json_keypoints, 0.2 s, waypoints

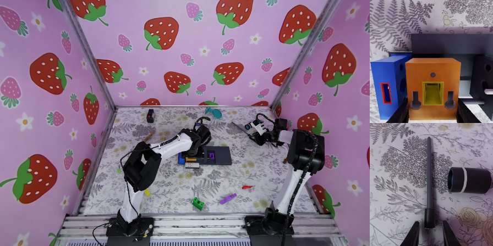R 480 -361 20, 56 42 -71, 60 -80 0, 29. L 324 29 69, 24 -1 -97, -3 -100 1, 56. Camera -123 66 883, 64 0 -77, -1 -100 0
{"right": {"points": [412.3, -411.1, 105.6, 464.9, -341.1, 19.9, 494.4, -380.7, 19.9]}, "left": {"points": [295.0, 30.0, 185.7, 322.8, -9.3, 69.4, 324.8, 66.6, 69.0]}}

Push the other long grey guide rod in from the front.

{"right": {"points": [417.9, -406.2, 99.9, 470.5, -335.8, 14.4, 500.7, -376.1, 14.6]}, "left": {"points": [293.8, 30.5, 185.6, 323.4, 11.2, 69.6, 324.2, 46.4, 69.3]}}
